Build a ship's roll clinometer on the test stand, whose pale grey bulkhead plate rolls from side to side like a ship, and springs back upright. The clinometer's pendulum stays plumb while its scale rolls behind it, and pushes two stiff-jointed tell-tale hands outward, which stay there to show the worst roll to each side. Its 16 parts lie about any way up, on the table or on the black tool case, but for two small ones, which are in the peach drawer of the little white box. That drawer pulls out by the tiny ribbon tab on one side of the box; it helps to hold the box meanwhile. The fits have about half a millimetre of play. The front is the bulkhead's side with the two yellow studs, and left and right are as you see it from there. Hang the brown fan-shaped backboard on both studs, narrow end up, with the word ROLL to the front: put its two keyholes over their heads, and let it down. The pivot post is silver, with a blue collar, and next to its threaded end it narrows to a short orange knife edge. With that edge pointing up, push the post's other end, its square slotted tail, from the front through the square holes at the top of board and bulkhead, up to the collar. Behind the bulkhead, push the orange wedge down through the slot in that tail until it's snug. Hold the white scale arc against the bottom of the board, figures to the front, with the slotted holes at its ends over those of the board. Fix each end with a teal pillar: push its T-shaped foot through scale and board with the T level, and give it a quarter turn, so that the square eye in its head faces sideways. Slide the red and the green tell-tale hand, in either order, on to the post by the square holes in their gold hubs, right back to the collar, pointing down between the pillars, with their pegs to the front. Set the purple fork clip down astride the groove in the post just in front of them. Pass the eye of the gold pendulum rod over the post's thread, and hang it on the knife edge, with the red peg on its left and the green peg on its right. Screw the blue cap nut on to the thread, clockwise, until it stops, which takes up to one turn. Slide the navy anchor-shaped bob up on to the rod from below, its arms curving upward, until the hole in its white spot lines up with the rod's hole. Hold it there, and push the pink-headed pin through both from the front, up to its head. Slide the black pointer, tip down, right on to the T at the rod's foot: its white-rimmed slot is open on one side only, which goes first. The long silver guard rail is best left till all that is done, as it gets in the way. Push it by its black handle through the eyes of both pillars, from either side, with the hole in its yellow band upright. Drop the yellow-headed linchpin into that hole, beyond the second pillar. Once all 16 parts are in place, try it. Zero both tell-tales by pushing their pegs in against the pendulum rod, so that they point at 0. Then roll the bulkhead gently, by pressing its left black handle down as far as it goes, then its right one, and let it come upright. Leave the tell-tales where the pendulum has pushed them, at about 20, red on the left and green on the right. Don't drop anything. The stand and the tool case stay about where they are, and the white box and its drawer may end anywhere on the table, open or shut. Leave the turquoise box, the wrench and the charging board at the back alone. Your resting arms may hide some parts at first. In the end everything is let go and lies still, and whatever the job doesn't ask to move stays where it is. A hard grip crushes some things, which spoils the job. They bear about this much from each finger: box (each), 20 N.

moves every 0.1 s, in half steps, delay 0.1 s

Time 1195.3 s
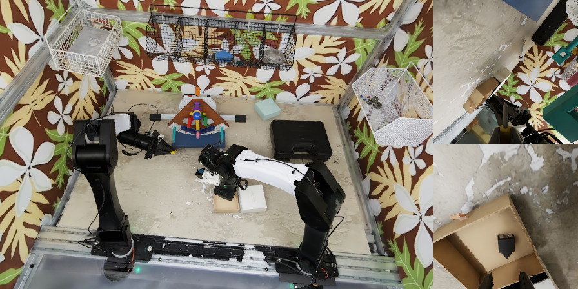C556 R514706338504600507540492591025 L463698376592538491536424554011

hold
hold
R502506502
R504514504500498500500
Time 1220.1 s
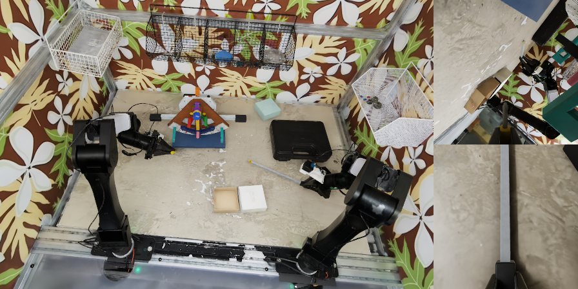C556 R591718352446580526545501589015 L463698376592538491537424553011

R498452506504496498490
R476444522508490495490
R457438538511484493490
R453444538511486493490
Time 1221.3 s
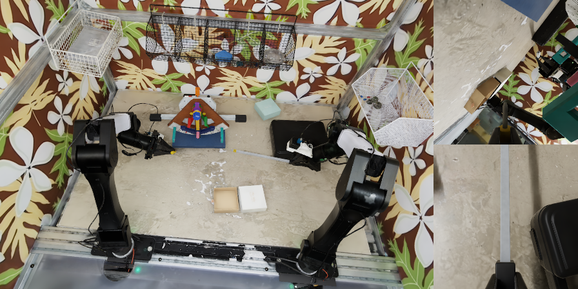C556 R579701373445582516522496597015 L463698376592538491537424553011

R493464565498478500490
R499472560498478502490
R496478548498478504490
R489482533498478504490
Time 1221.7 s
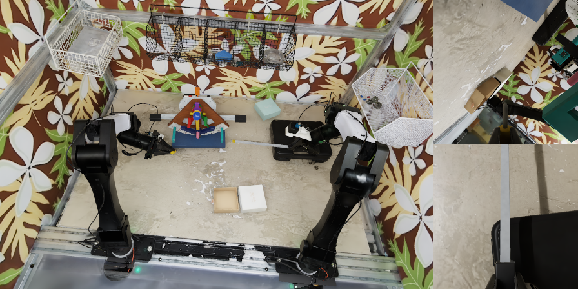C556 R579697386443582510512496599015 L463698376592538491537424553011

R484482525498480506490
R484482519500484506490
R487484511500490506490
R485486507500492506490
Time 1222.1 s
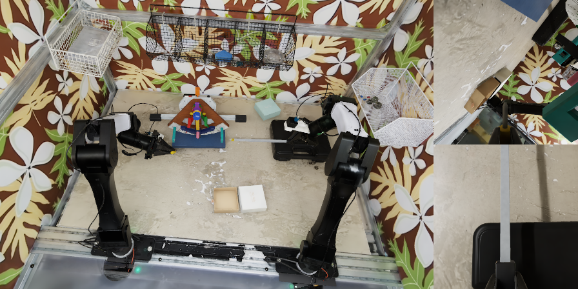C556 R578697390441581505503496600015 L463698376592538491537424553011

R483486507500494506490
R479488512502494504490
R479488512502494504490
R479488508
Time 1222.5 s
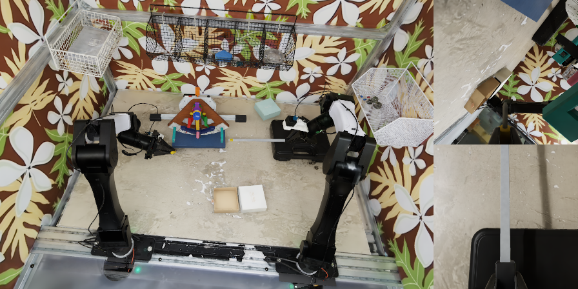C556 R576696391440580502500497600015 L463698376592538491537424553011

R481488508
R486490503
R490490503
R494490504
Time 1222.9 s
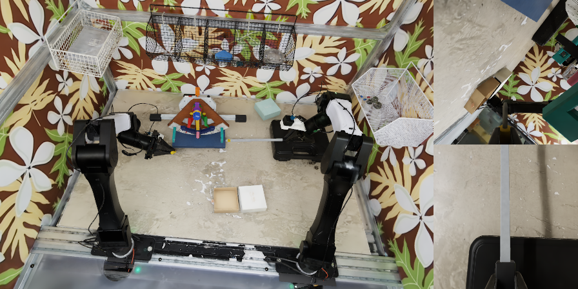C556 R574696391440580502498496600015 L463698376592538491537424553011

R494490504
R494490504
R494490504
R496490504
R496492504
R498492502
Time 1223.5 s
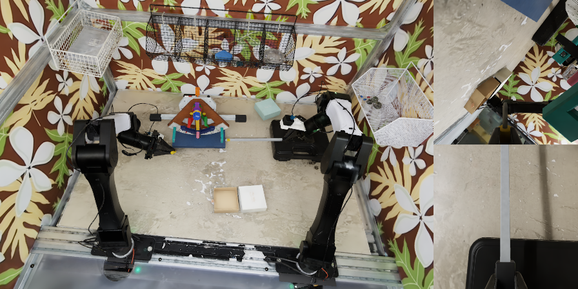C556 R574696392439579502498496600015 L463698376592538491537424553011

R498492502
R500494502
R500494502
R502494502
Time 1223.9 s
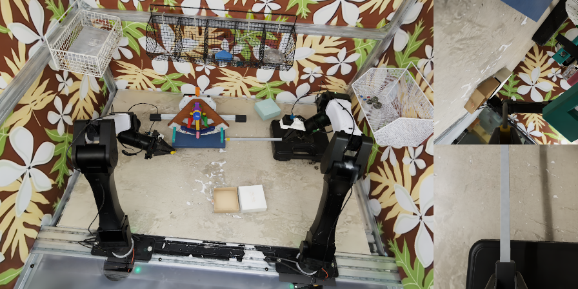C556 R573696392439579502499496600015 L463698376592538491537424553011

R502494502
R502494502
R502494502
R502496502
R500496500
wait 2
R498496500
R496496500500502500490
R490496501
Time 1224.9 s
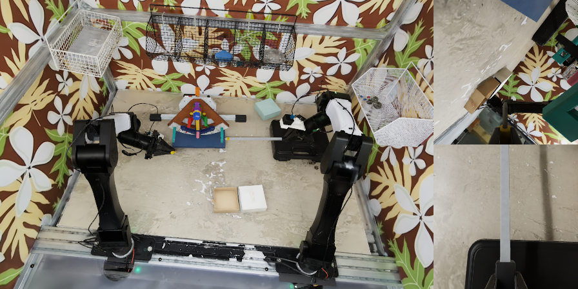C556 R573695392439579502499496600015 L463698376592538491537424553011

R486496501
R482496499
R482498499
R486500497
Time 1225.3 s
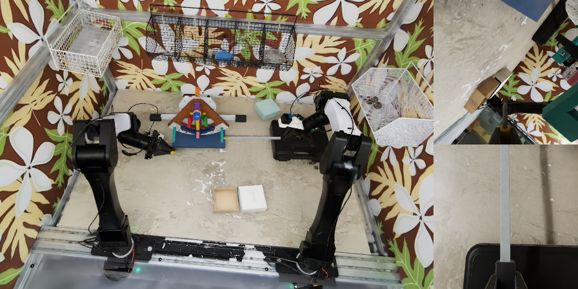C556 R571695392439580503499495600015 L463698376592538491537424553011

R490502497
R494502496
R496502496
R496502496
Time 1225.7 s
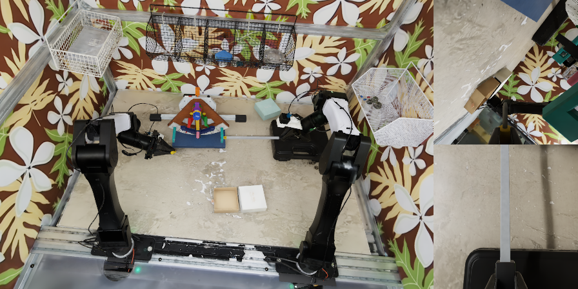C556 R570695393439580503499496600015 L463698376592538491537424553011

R496502496
R496502496
R496500496
hold
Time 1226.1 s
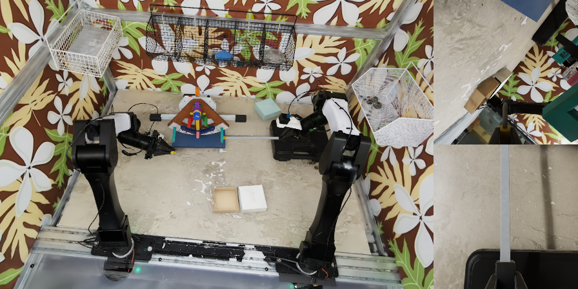C556 R570695392439579503500496600015 L463698376592538491537424553011

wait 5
R498500500
R492500501
R488498501
R486498499
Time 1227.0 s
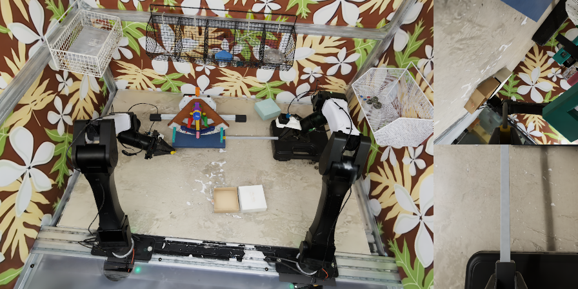C556 R569695392439579503500496600015 L463698376592538491537424553011

R484500499
R484500499
R482500499
R486500499
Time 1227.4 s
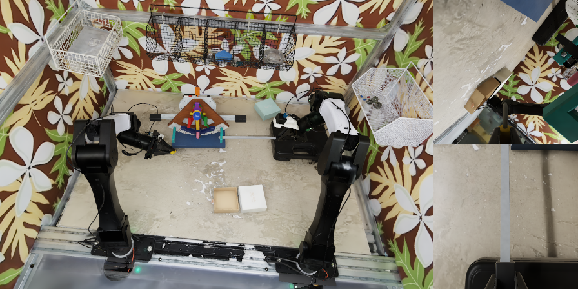C556 R566695392439579503500496600015 L463698376592538491537424553011

R486500499
R486500499
R486500499
R488500501
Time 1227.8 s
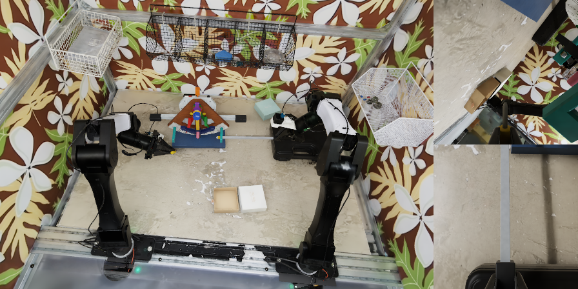C556 R564695392439579503500496600015 L463698376592538491537424553011

R490500501
R494500500
hold
hold
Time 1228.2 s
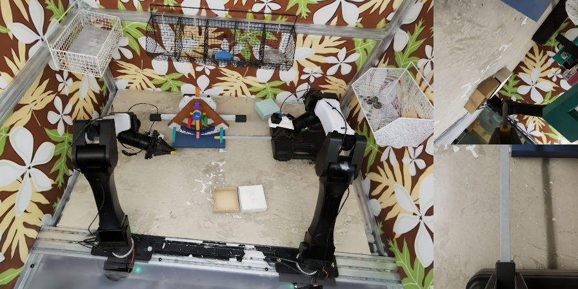C556 R563695392439579503500496600015 L463698376592538491537424553011

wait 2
R494500498
R488502499
R474500500
R464502501
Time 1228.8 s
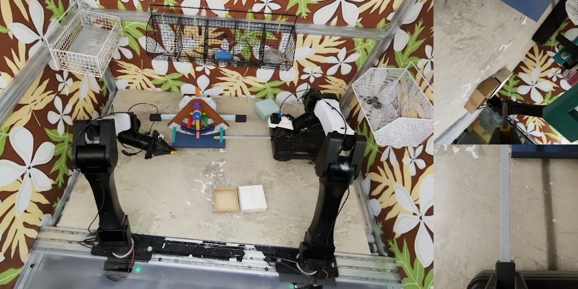C556 R561695392439579503500496600015 L463698376592538491537424553011

R450502500
R442502501
R438500501
R438502499
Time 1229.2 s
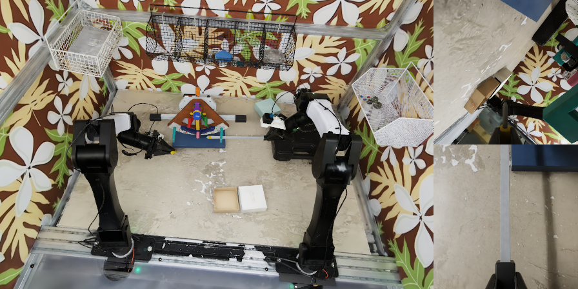C556 R552694392439579503500496600015 L463698376592538491537424553011

R438502499500500502490
R438502499
R438502499
R438502499
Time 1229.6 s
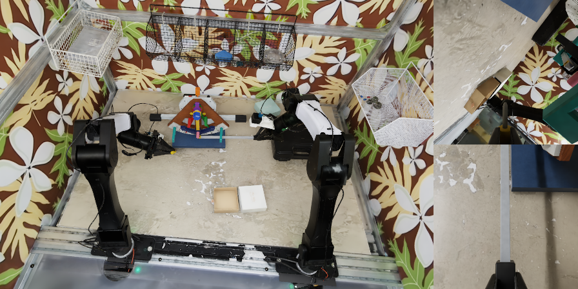C556 R542695392439579504500495600015 L463698376592538491537424553011

R458502499
R464502499
R470502498
R468502499
